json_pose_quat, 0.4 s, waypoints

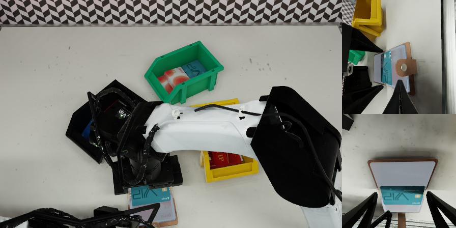R 176 49 27, 4 1 -100, 16 -99 0, 93. L 100 73 21, 59 -50 -64, -76 -6 -65, 0. Camera -122 -3 715, 58 0 -81, 0 -100 0
{"right": {"position": [0.176, 0.049, 0.027], "rotation": [0.004, -0.997, -0.078, -0.022], "gripper": 0.093}, "left": {"position": [0.100, 0.073, 0.021], "rotation": [0.063, -0.594, 0.683, -0.421], "gripper": 0.000}}

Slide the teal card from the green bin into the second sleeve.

{"right": {"position": [0.175, 0.049, 0.018], "rotation": [0.001, -0.997, -0.078, -0.019], "gripper": 0.094}, "left": {"position": [0.099, 0.077, 0.017], "rotation": [0.068, -0.592, 0.690, -0.410]}}
